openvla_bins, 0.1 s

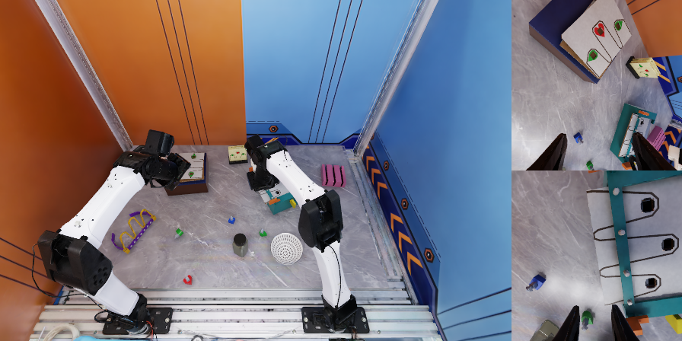R 18 67 916, -8 49 87, 96 -20 20, 29. L -257 11 839, 14 11 98, 57 -82 1, 61. Camera 879, 0 -65 -76

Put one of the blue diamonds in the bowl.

119 135 125 128 126 127 83 128 128 128 128 128 128 170
